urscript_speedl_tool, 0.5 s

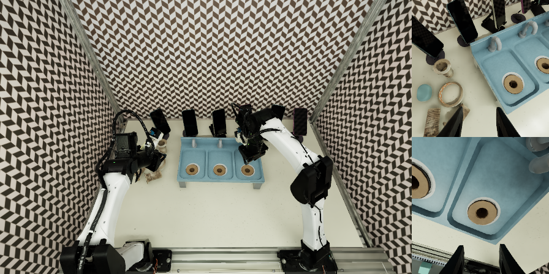R 181 725 461, 1 100 -3, 88 1 47, 36. L -189 664 451, 38 66 65, 87 -1 -50, 36. Camera 892, -1 78 63, 100 1 0

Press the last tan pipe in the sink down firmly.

speedl(in_tool([0.001, -0.003, 0.001, 0.00, 0.00, 0.00]), a=5) # right
rq_move(158) # right
speedl(in_tool([0.000, 0.000, 0.000, 0.00, 0.00, 0.00]), a=5) # left
rq_move(158) # left
